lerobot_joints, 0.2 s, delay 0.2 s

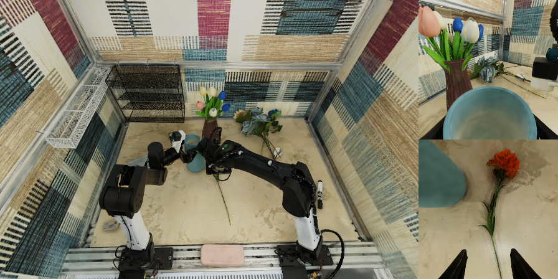R joints 52 118 104 -61 16 47, 325 24 122, 36 2 -93, 4 -100 -1, 49. L joints -7 104 42 63 48 -1, 423 125 189, 57 -82 0, -82 -57 1, 77. Camera -115 65 884, 62 -1 -78, -2 -100 0
{"right_j1.pos": 51.8, "right_j2.pos": 117.5, "right_j3.pos": 103.9, "right_j4.pos": -60.6, "right_j5.pos": 16.1, "right_j6.pos": 46.9, "right_grip.pos": 54, "left_j1.pos": -7.2, "left_j2.pos": 104.0, "left_j3.pos": 42.4, "left_j4.pos": 62.8, "left_j5.pos": 48.4, "left_j6.pos": -0.6, "left_grip.pos": 83}

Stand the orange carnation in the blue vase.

{"right_j1.pos": 51.7, "right_j2.pos": 123.1, "right_j3.pos": 107.3, "right_j4.pos": -63.1, "right_j5.pos": 13.5, "right_j6.pos": 52.5, "right_grip.pos": 54, "left_j1.pos": -7.2, "left_j2.pos": 104.0, "left_j3.pos": 42.4, "left_j4.pos": 62.8, "left_j5.pos": 48.4, "left_j6.pos": -0.6, "left_grip.pos": 38}
